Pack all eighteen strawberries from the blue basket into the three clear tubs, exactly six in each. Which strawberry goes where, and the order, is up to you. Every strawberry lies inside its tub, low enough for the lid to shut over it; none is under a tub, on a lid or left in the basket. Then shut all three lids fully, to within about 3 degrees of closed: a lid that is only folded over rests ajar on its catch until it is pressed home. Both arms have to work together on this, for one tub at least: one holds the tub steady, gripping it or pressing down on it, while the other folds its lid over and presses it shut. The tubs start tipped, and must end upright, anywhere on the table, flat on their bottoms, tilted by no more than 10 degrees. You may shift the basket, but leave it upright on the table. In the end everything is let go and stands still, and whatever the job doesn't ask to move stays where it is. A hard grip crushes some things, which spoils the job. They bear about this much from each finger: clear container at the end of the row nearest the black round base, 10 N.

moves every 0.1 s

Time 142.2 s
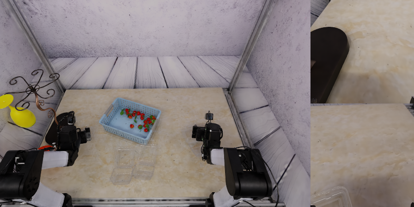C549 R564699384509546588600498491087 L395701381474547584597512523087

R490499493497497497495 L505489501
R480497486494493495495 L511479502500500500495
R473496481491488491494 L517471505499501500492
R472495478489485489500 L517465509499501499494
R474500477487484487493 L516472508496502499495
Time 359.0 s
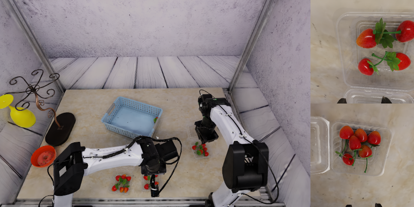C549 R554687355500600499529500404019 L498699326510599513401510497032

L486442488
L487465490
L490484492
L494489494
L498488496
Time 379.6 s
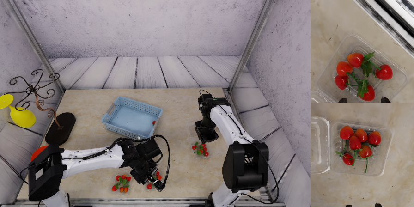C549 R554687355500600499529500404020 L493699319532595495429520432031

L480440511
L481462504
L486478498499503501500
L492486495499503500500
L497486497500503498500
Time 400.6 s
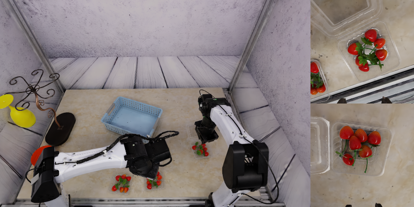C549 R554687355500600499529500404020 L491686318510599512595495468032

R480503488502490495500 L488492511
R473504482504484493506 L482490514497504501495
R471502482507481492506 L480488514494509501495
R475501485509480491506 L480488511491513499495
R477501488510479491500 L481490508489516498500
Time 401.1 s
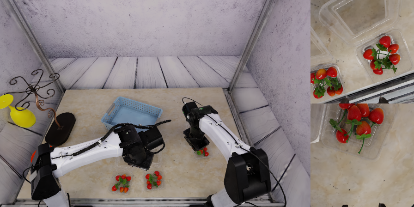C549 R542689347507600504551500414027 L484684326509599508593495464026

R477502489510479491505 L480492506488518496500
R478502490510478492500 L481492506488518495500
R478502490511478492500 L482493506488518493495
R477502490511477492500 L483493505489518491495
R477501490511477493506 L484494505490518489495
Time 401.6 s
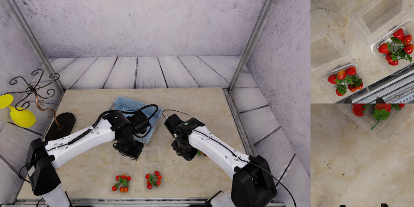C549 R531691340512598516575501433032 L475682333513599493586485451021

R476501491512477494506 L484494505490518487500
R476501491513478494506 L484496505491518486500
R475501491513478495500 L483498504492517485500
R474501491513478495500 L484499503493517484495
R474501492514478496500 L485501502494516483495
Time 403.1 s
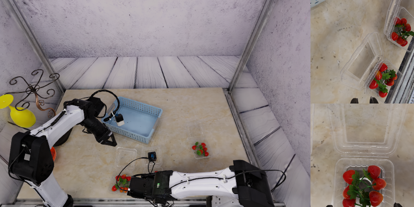C549 R495696318488581558598501518056 L451686350555581480545451425008

R461501488516486504506 L499514506507509479500
R461500487516487504500 L500516505507509479500
R461500486516488505505 L501517505508508480500
R460499485516489506500 L501517505509508480500
R461497486515491507505 L501518505506506484494
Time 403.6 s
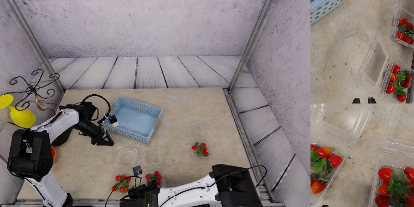C549 R482699310476571566593498536064 L447692353567572484530453417003

R464494489514493507500 L502517504503504488494
R467492491512495508500 L503516503501503491500
R474490496509497507500 L505511499499502493500
R478491496508498506500 L504510498498501493500
R480492496507498505500 L504510496497501494500
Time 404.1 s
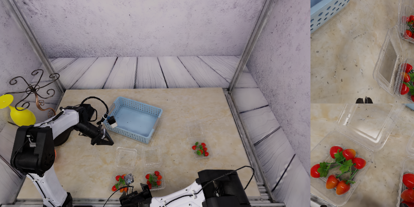C549 R474700307469564570591498542066 L445696356570570485525456414000

R481493494506498505500 L504511496497500494500
R483494495505498504500 L504511495496500494500
R484493496505499504500 L504510495496500494500
R484494496505499504500 L504510495496500494500
R484495495505499504500 L505510495496500494500
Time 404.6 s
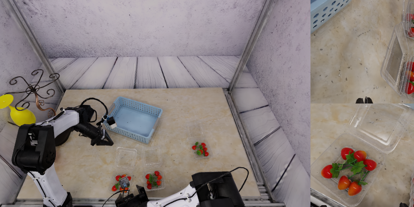C549 R470700305467562571590498544066 L444699357570570485525457413000

R486495495505499504500 L505509494496500494500
R489494497504499503500 L506507494495500494500
R491494498503500503500 L506505493495500494500
R492494500503500503500 L506504493495500495500
R493494500503500503500 L506503493496500495500
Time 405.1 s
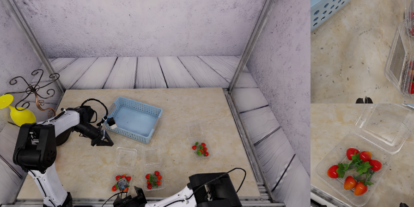C549 R469700304466561572590498545066 L444700357570570485525456413000

R494495500503500503500 L506503493496500495500
R494495500503500503500 L505503493496500495500
R494496499503500502500 L504502496497500496500
R496497499 L503500498
R497498500 L501499499
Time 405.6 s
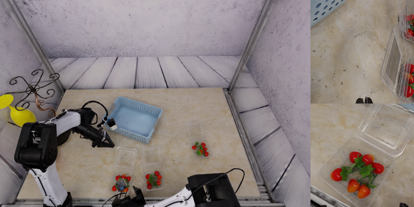C549 R467699304464558573590499544066 L446701356573566482523452415000

hold
hold
hold
hold
R492501512 L503503500
R484502523 L507507499
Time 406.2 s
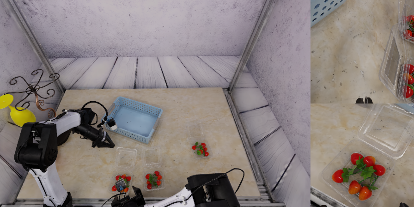C549 R466698305464557574589498545066 L446701356573566482522452415000

R479509529 L510510499500499501500
R478517528 L512512500
R483525514497497501500 L514512501
R487529503497496501500 L514511502
R492529497497497502500 L513510502
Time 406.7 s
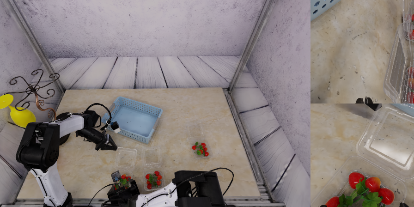C549 R460705314466556576590497543066 L449706354573566482522452415000

R498530496497498501500 L513510502
R500523497496498500500 L512509503
R501514497496498501500 L511509502
R501508497496498501500 L510508502
R503509497497498499500 L509507501
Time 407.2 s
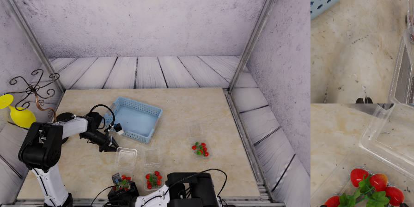C549 R459709314464555575590499543066 L453709354573566483523453415000

R503509497497498499500 L510507502
R504509497497499498500 L510507501
R504508498497499498500 L508506501
R504507498497499498500 L505504501
R504507498497499498500 L503496501
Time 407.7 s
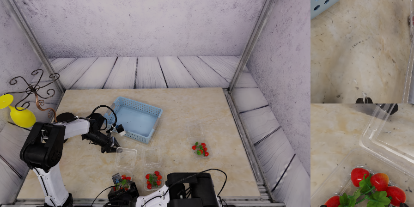C549 R459709314464555575590500544066 L455710353573566483523453415000

R503507497497499497500 L503490499
R504506497498499497500 L503479494497498501500
R503506497498499497500 L503468490496496503500
R503506498498499497500 L503460486495494504500
R503505499498499497500 L503458484494492506500
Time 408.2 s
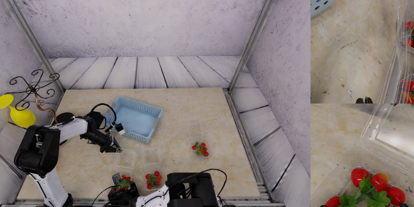C549 R459709314463555575590500544066 L455703350573566483526450417000

R503505498498499497500 L500464478491491507500
R503505497498499498500 L498471473490490509500
R503505498 L496479468489490509500
R503505499 L495484464489490510500
R503505499 L495490463490490509500
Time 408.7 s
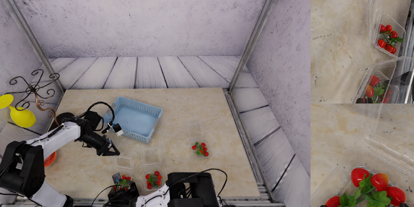C549 R459709314463556575590501544066 L456692339571568483537443426000

R503505499 L495495464491490509500
R503505499 L494500465492490509500
R503505499 L495503468493490509500
R500490500 L496504480495492508500
R498475500 L497503493498494506500
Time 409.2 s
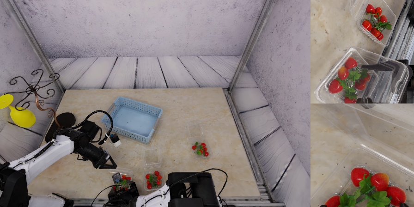C549 R460710313464558573590500544066 L454691325568571481546439436000

R495463501 L497502502500496505500
R495455503 L497502504501497504500
R495446505505502505500 L498501504502498504500
R497448500507503508500 L498501503502498503500
R499452495508503510500 L499500503502499503500
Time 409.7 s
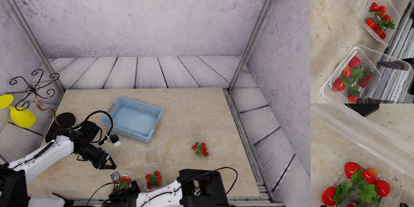C549 R463704310468566568588493548066 L454692325566573481550439438000

R502460485508503511500 L500499503
R504463478508504512500 L500499502
R505465478508505513500 L499503493500497501500
R506466481509507513500 L498507483497495502500
R501466494510507514500 L498507483497496502500
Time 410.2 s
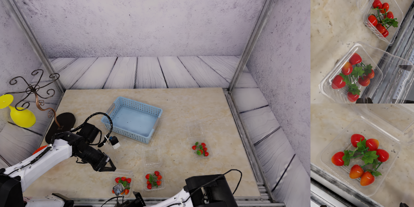C549 R469703298468568566586492550066 L453693322564575483553441439000

R495465503510507515500 L498511484495495502500
R489464510510507516500 L499513487495494501500
R486464511510506516500 L498515485494494501500
R484464511510505516500 L499510490496495501500
R483465511509504516500 L500508495498497500500
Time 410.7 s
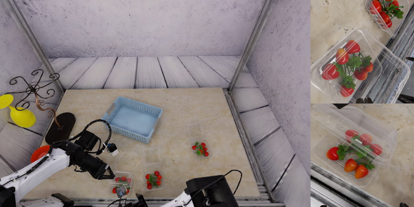C549 R471702297469567568588492547066 L452697317564575483558439446000

R483467509509504515500 L501508496
R486473508508503512500 L500510495
R492482507507502507500 L500509495
R498491507506502503500 L500508495
R500495505505501501500 L500508495
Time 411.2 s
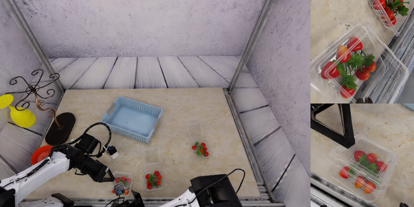C549 R467695299464559572589500545066 L452700315564575483558438447000

R501498503503501500500 L500507496
L500505498
L501503499
R501502500 L501502499
R501502499 L500502499
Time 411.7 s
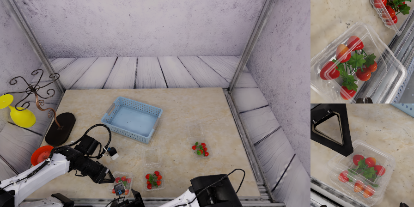C549 R467694299464557574590499544066 L452701314564575484558439447000

R501502499 L500502499
R501502499 L500502499
R500502500
hold
R500502499
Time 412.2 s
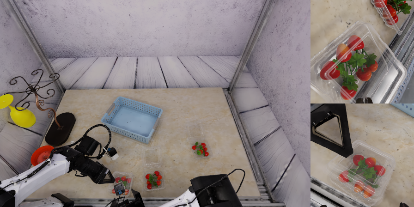C549 R467694299464557574590499544066 L452701314564575484558439447000

R500502499
R500503499
R500502500
R500502499
R500502499
R500502499
R499504511499499499473 L501501495500499500500
R498505522499498499473 L502503491500498500500
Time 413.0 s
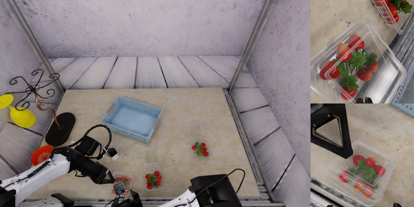C549 R466694300464557574590499544047 L452702313564575483558438447000

R498512528499496499463 L503505489500497500500
R498517528500494500476 L503505492500495500500
R495519515500494502485 L502508497500495500500
R491519505500494504500 L501510500501496500500
R490518499499495505500 L500512501501497501500
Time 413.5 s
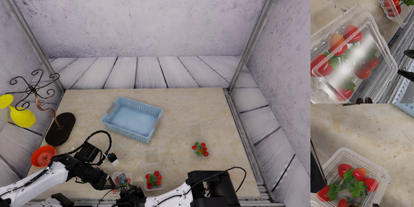C549 R467701310464558573589497546015 L453706309565574484559437449000

R494523498499496503500 L500513501
R497519498 L501509503
R498512498 L500508503
R498506499 L498508502501498502500
R500506499 L497508501500498503500
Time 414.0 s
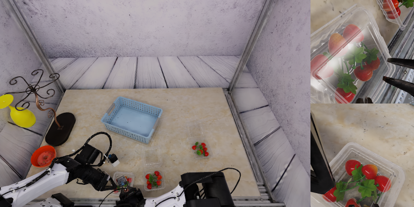C549 R466706309461558572588500547014 L454707309568572485557436448000

R501506499 L496507501500498504500
R502506499 L495507500500498505500
R503506499 L495508501500498505500
R502505499 L495507500500498504500
R503504500 L495496500500498504500
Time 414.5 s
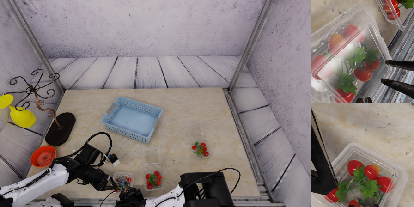C549 R465706309460557572588501548014 L454707309568572485557436449000

R503503499 L495485500500499504500
R504484497 L488470502500499504500
R505466495 L483455504
R510458486 L476448506
R511452477 L471449503500502498500
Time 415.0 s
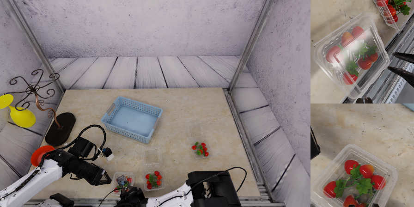C549 R467700307461559571587498549014 L448697313564577490564441451000

R511462476 L478465494498505498500
R512473484501503501500 L490476488498507497500
R511479494502505501500 L500484487498507496500
R508478497503505503500 L503485492500505495500
R505476496503504504500 L504484498501503494500
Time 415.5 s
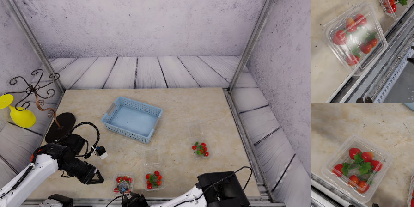C549 R471696300463562570586495550014 L443693311561578485563441451000

R503475496503503505500 L505484501502502494500
R502473496503503506500 L505484502502501494500
R501473497503503507500 L505486502502501494500
R499475499503503507500 L504490501501500496500
R498477501502503507500 L503494500
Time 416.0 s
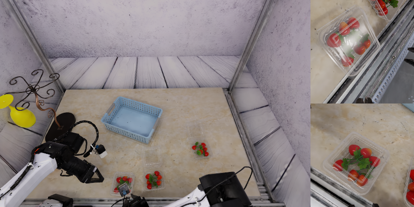C549 R472695298463561570587495550014 L443689311564575485560439449000

R497478502502502507500 L502496500
R497478502502502507500
R496478502502502507500
R496481501502502506500
R498488501502501504500
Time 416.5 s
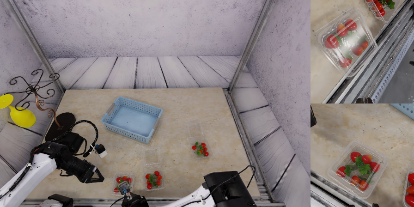C549 R472690298461559571588499548014 L444689311565575486560438449000

R500496500
hold
hold
R501502500
R501502500
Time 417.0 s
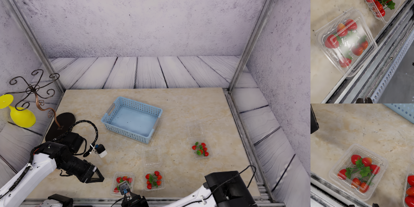C549 R472689298461557572588499548014 L444689311565575486560438449000

R501502500
R501502500
R501502500
R501502500
R501502500
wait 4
R508503502500500500511 L507502511503502499500
R516505504500500500511 L514504521506503498500
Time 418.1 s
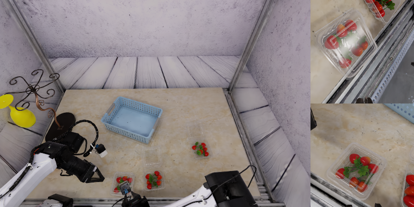C549 R473690299462558572588498548022 L445689312565575486559439448000

R522507506500500500516 L521506530509505496500
R522505506499500501510 L523506535512505495500
R520505505499500501514 L525505537514505494500
R520506505499499501510 L526502539516505492500
R520507506499499501514 L527502539516505492500
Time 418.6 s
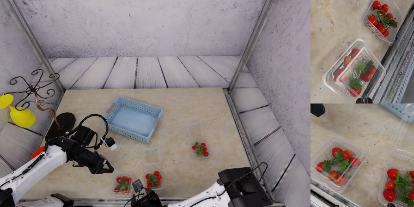C549 R484693302461558572588498548045 L452692323567574490553444436000

R521508506499499501509 L527502539516504491500
R520507506499499500517 L528501539516504490500
R520507506499499500513 L528500539516504490500
R521508506499499500516 L529499539516504489500
R521509505499499500509 L530499539516504489500
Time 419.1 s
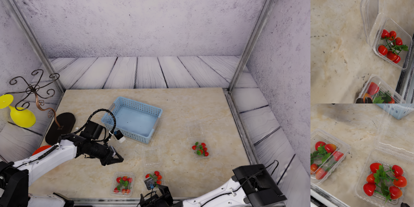C549 R494695304460557572587499549070 L461695336572569498545451425000

R513507503499499500505 L522497529512503491500
R511506503499499499507 L521496527512503491500
R511506503499500499507 L519496525511502492500
R513506503 L520497524510503492500
R509505502 L515498517507502494500
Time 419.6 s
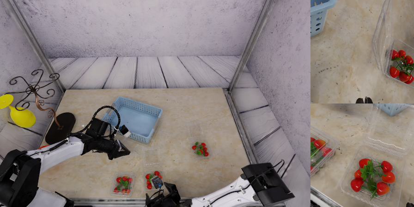C549 R499697305459557571587500550079 L467696345577564505540458419000

R508505502 L513497515506502494500
R508506503 L512497513505502495500
R509506503 L512498513504502495500
R508505502 L512499512504502496500
R507505502 L511499510503502496500
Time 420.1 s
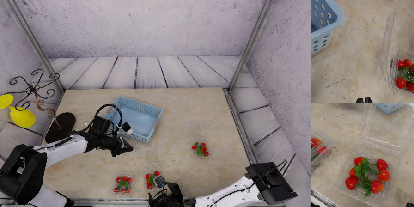C549 R502697306459557571587501550079 L471696349579562507538461416000

R508505502 L510499510503502496500
R508505503 L510500510503501496500
R507505502 L508500508503501497500
R505504502 L507499505502501497500
R504504501 L505499504502501497500
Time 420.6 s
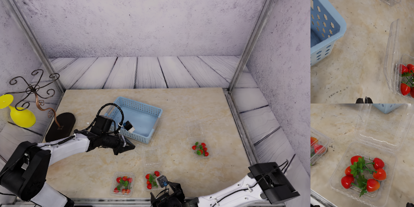C549 R503698306458556571587501550079 L472696352580560508537462415000

R503504501 L504500503
R503504501 L504500502
R502504501 L503501501
R502504501 L503501500
R501503500 L502501500
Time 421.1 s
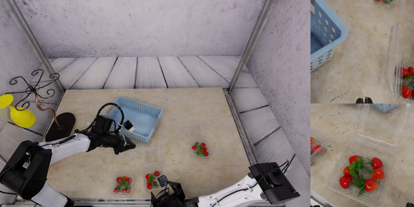C549 R504698307459557571587500549079 L473696353581558508536463415000

R501503499
R501502499
hold
L499501499
L499502499
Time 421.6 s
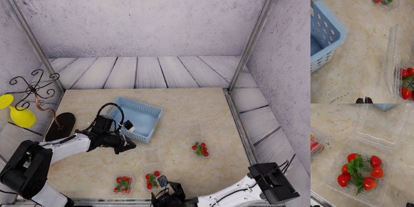C549 R504699307460558571587499550079 L474696353581558508535462414000

L499502499
L499501499
L499501499
R491500511 L504504499
R482501522499503500500 L509507499499501501500
R476509526500501501500 L513509500
R472515521500497502500 L515509502
R475519510500494504500 L515506506
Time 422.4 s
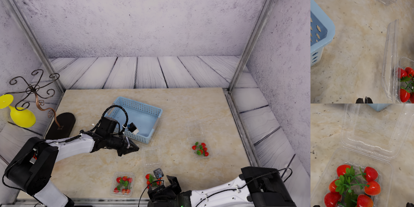C549 R502704315467560573589495545079 L478699350581558504533460415000

R480520502500494506500 L515504509503499500500
R483518498500496507500 L514504511503498500500
R485515498500497507500 L513503512504498500500
R488508498500498506500 L513501512504498500500
R494507497499498503500 L512500512504497500500
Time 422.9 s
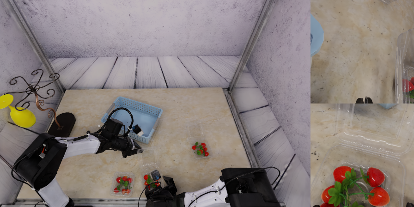C549 R498710317463556574589498546079 L482703350581558502532459415000

R497507495498497501500 L511500512504497500500
R498507496497497500500 L510501512504497500500
R499507496497497499500 L509501512504497501500
R499507496497497498500 L509501511504497501500
R499507496497497498500 L507499511504498500500
